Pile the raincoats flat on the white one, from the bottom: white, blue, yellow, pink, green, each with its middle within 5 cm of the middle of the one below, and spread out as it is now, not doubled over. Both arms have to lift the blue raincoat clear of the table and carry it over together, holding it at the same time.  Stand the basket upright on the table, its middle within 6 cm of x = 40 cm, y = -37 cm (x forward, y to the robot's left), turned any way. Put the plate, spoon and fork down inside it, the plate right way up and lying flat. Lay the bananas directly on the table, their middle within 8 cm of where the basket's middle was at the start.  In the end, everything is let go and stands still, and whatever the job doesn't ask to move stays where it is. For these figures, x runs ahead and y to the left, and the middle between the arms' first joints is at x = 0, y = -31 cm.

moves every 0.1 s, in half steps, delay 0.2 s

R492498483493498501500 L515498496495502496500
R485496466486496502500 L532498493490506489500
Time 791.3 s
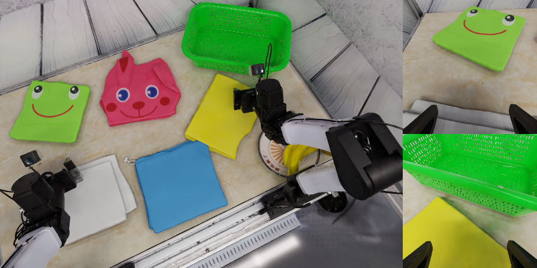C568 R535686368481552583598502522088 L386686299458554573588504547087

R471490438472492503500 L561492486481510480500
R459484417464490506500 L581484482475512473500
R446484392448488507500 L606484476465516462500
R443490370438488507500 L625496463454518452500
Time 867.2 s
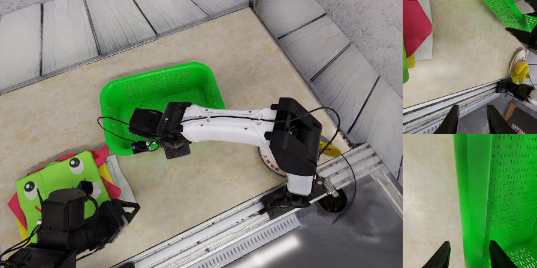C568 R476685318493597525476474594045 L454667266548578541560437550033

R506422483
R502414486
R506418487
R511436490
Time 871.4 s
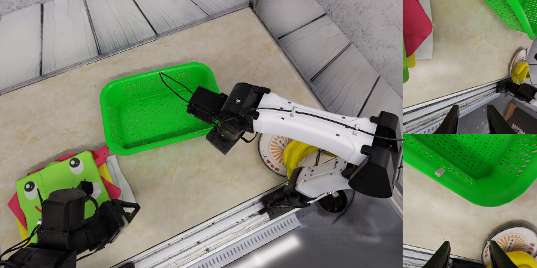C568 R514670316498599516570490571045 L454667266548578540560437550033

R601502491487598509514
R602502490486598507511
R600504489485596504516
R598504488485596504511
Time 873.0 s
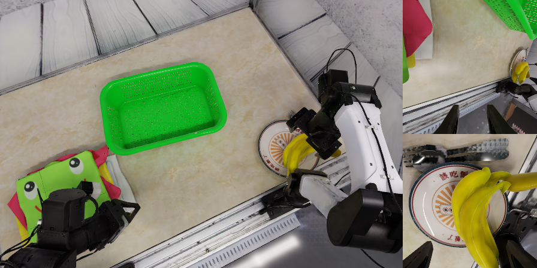C568 R571678316500600499564500423087 L454667266548578540560437550033

R499506497
R500506496
R500506496
R499504497
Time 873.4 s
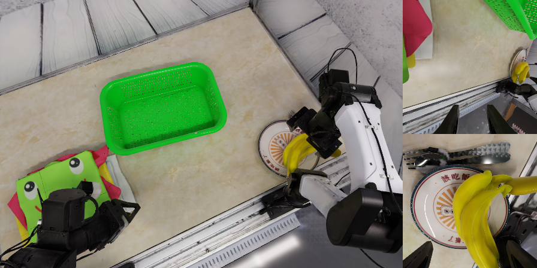C568 R572678316500600500565500424087 L454667266548578540560437550033

hold
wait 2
R507512503
R514524509
R512544508
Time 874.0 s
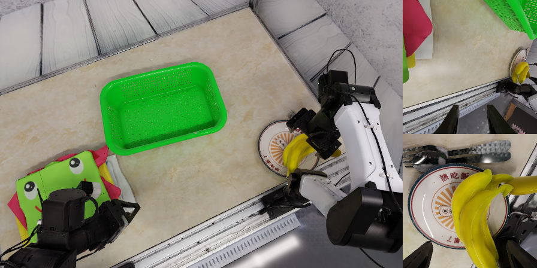C568 R572679316500600499565500424087 L454667266548578540560437550033

R507558508
R505564509
R503564512
R505554518508500497500
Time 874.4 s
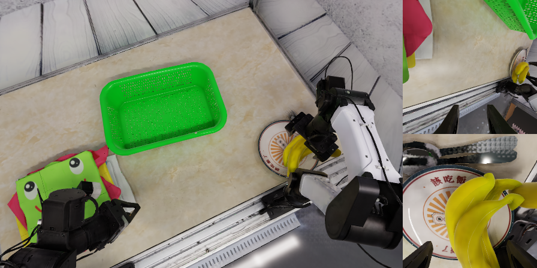C568 R572687315499600497565498424087 L454667266548578540560437550033

R504544520508500497500
R506524520510500498500
R505510518507500499500
R504500515507500499500
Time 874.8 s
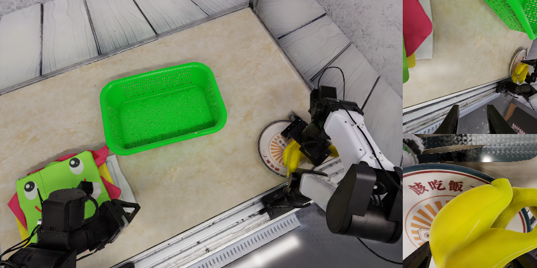C568 R572696315499600497566498425087 L454667266548578540560437550033

R503498508
R502498505503502499494
R501498503501502498494
R501498503500502500488
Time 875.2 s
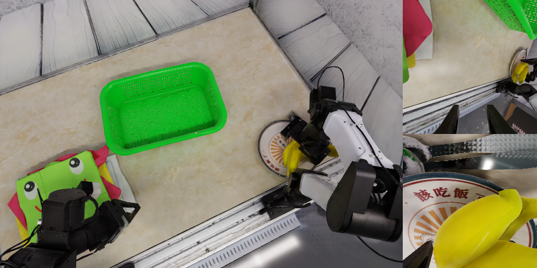C568 R573697317500600499566499425086 L454667266548578540560437550033

R502498501500502500488
R502498501500502500488
R501498503500502500488
R501498503500500500488
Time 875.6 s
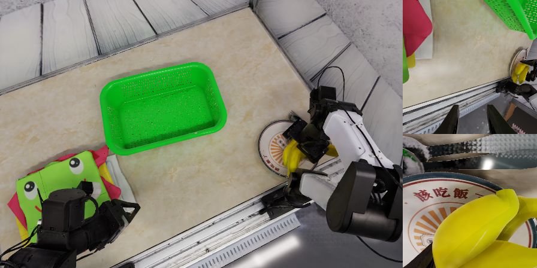C568 R573697317500600499566499425070 L454667266548578540560437550033

R501498503500500500488
R501498503501500498488
R501498503501500498494
R501498503501500498494
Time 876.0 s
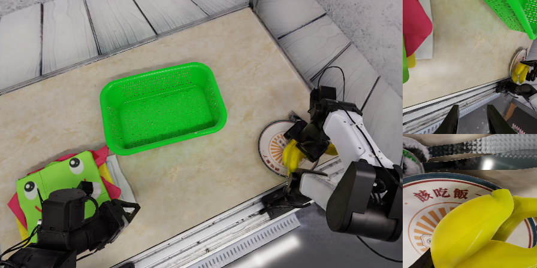C568 R573697317500600499566499425064 L454667266548578540560437550033

R502486505501502498494
R503474508501502498504
R504458515
R504450515
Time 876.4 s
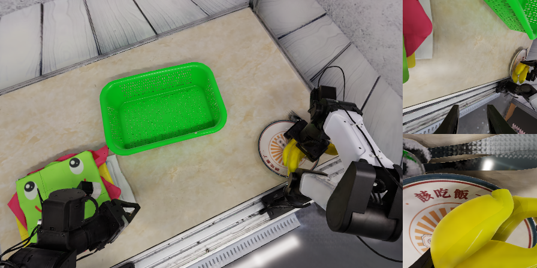C568 R573696317500600500566500424064 L454667266548578540560437550033

R505450522
R506454529
R506464529493498501500
R504470524
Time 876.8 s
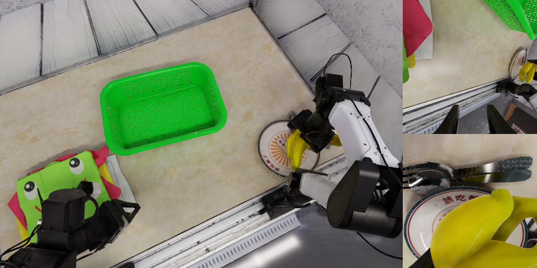C568 R574688323500600502565502424064 L454667266548578540560437550033

R501482507
R500490496
R499496488
R498498490
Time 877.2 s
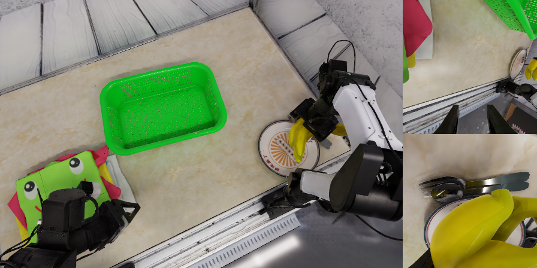C568 R575684328500600501565501424064 L454667266548578540560437550033

R497498492
R498498495
R498498495
hold
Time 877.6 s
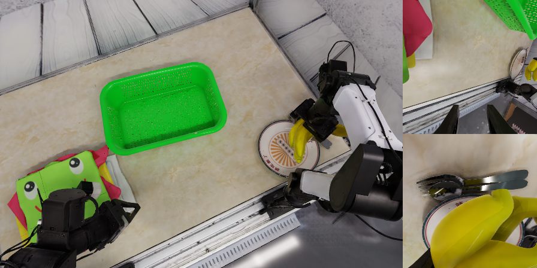C568 R575684327500600500565500424064 L454667266548578540560437550033

hold
hold
hold
hold
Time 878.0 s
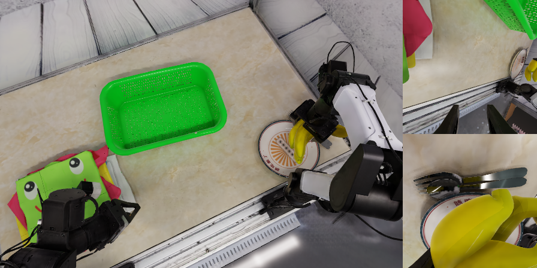C568 R575684327499600499565499424064 L454667266548578540560437550033

R492486516503502499500
R486474531504504500500
R472452560508508502500
R462440577509514504500
R448442599511518505500
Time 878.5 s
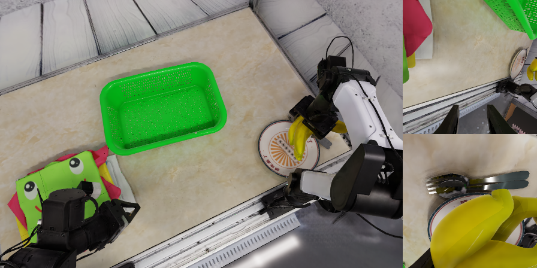C568 R574681330500600501566501425064 L454667266548578540560437550033

R437452612512522508500
R431474622511526509500
R430490628514530513500
R430500633516532514500
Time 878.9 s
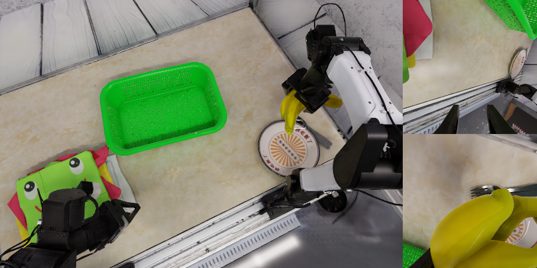C568 R566670348499600509564507424064 L454667266548578540560437550033

R429502641520530514500
R425502648522530514500
R423502654524530515500
R425504653526530516500
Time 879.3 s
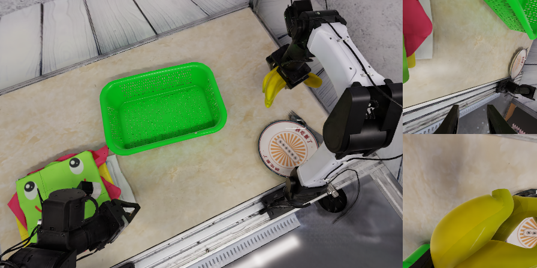C568 R555670368496599515556515418064 L454667266548578540560437550033

R425506653526530516500
R427520649523528517500
R427530649521524516500
R433552641516520512500
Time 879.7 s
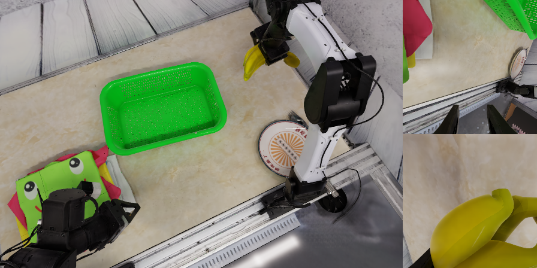C568 R544670392493596526545527415064 L454667266548578540560437550033

R436566629515518511500
R450574600511514509500
R464578574508512506500
R481572546506510505500
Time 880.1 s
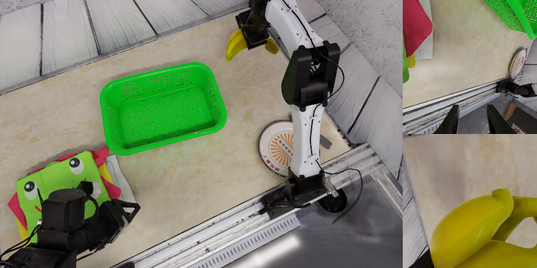C568 R533678413490594534537535414064 L454667266548578540560437550033

R489566534509508504500
R493558525509506504500
R493560519507506503500
R493538519507506503500
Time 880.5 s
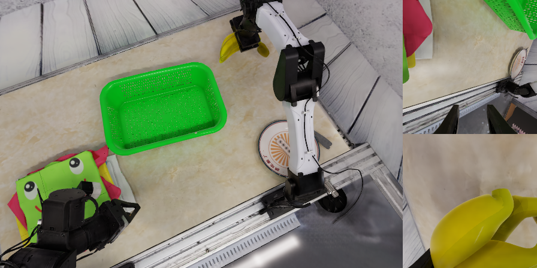C568 R531689418490593534535536413064 L454667266548578540560437550033

R493524519507506503500
R495518515505504503524
R497520512504504502524
R496520509504504502515
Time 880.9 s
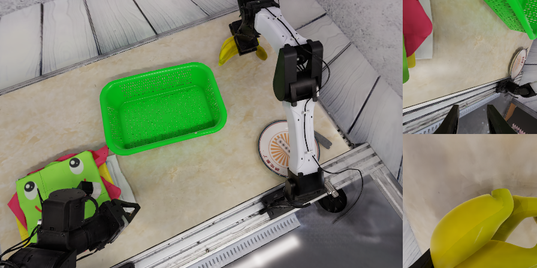C568 R530693419489593536534537414068 L454667266548578540560437550033

R497522507
R498522504
R499516502
R501492494
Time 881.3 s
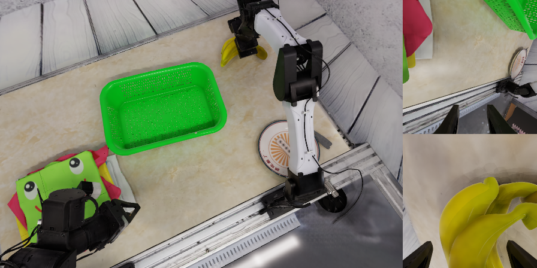C568 R530694420489592538533539414087 L454667266548578540560437550033

R505474485
R507444470
R510408463
R510386463
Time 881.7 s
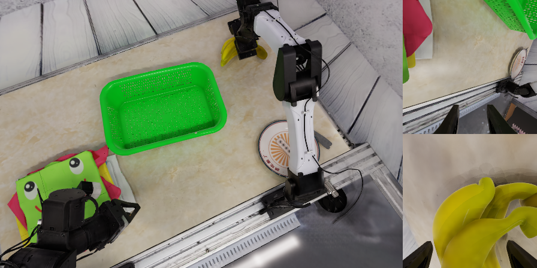C568 R530696420489592537532538413087 L454667266548578540560437550033

R511376467
R508406473
R506438478
R505460485
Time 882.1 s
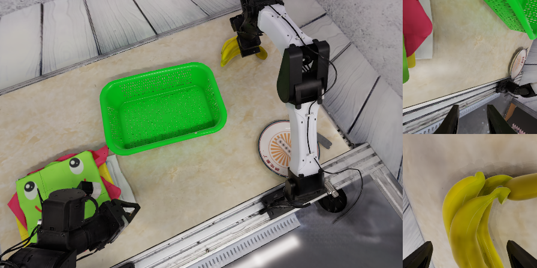C568 R531686416489592537532539413087 L454667266548578540560437550033

R504464486
R503464488
R504462491
R503462493
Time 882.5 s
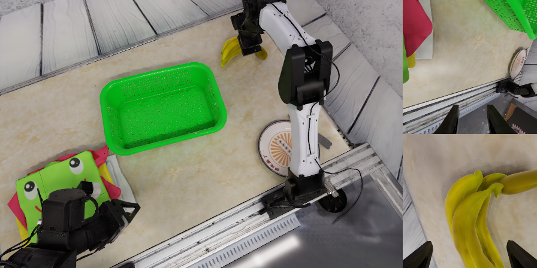C568 R531684415489593536532538413087 L454667266548578540560437550033

R502466496
R500478500
R499494502
hold
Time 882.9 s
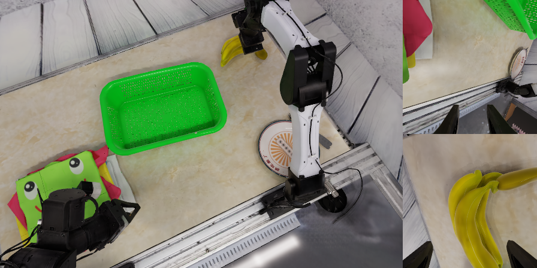C568 R532680414489592538532539413087 L454667266548578540560437550033

R499504502
R498504504
R498504504
R498504504
R499504502
R499506502
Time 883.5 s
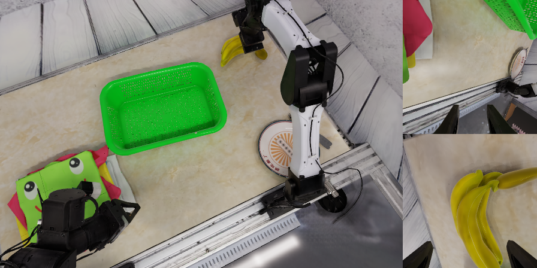C568 R532679414489592538532539414087 L454667266548578540560437550033

R499506502
R499506502
R500508500
R500510500
R501510498
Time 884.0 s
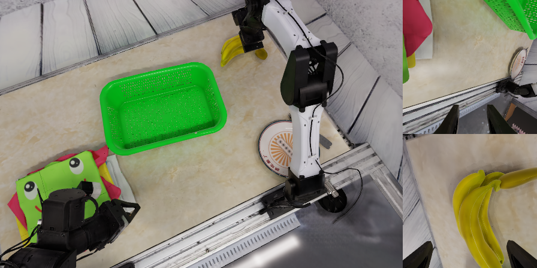C568 R532678414489592539532540414087 L454667266548578540560437550033

R501510498
R501510498
R501510498
R510498487496492494500 L515502505
R521486474495484491500 L533506509502500496500
R540470452493472486500 L565512521505498494500
R558452432495464482500 L585518535506492492500
R572438414496450480500 L615518555510488487500
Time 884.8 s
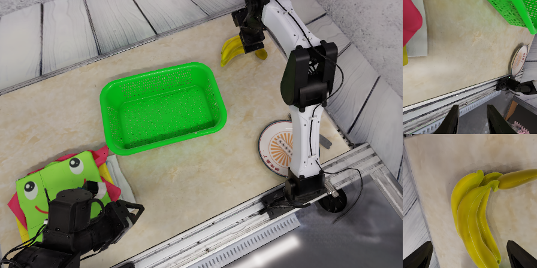C568 R532679413490592537536538415087 L458668265550578539562437547033

R581428410498438479500 L632516572514482484500
R585438402499422478500 L647514583517478482500
R582460393494412475500 L653506588522476477500
R585476383490406473500 L658498592525476474500
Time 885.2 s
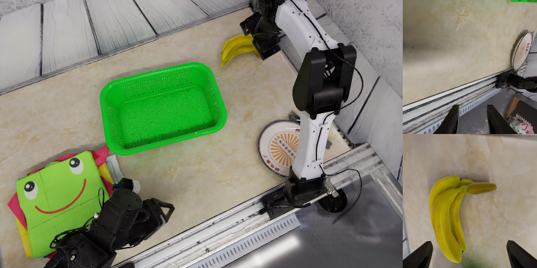C568 R543674401492595530557529423087 L477675267553578534564437545033

R586480381490402473500 L665486596527478470500
R587480377491400476495 L672472599530480468500
R587476377492398479495 L676470596528482467500
R587478377490396482488 L672480590526484468500
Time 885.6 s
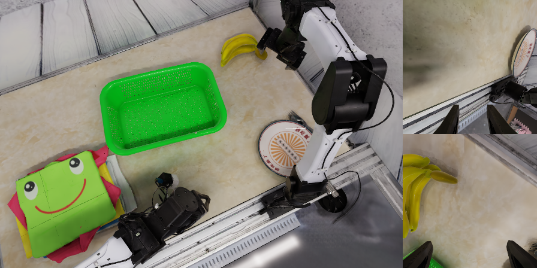C568 R557673384495598520586514452086 L501685275553576539561435545033

R587480377490396484488 L669490587523486469500
R584486374486394487488 L641506585518488475500
R581488372485394489488 L618516583514490480500
R574490378485392489488 L583516573511490485500
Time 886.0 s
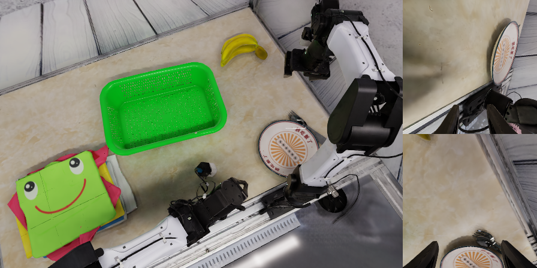C568 R573671366498599512600503494071 L528688286558566547552425541033

R568492386484392488488 L563514560509492489500
R559502395485410493488 L536504541506494492500
R555510400488430497489 L520494529506494492500
R542518414491450500494 L509488519505494494500
